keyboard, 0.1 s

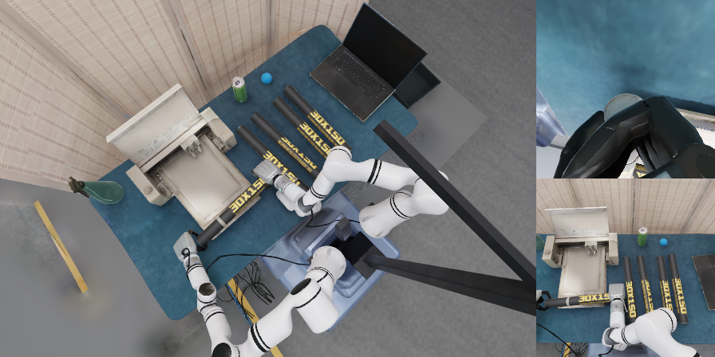R -20 1192 231, -27 88 -39, -70 10 71, 48, tips -27 93 121, -37 132 139, -36 83 85, -46 84 66, -63 80 59. L -272 1188 -14, 49 84 23, -69 21 69, 47, tips 7 91 121, 21 131 144, 23 80 81, 36 84 68, 53 80 60. Camera 1258, 0 98 20, 100 0 0

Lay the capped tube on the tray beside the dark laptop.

R> x24 L> d3 w3 x23
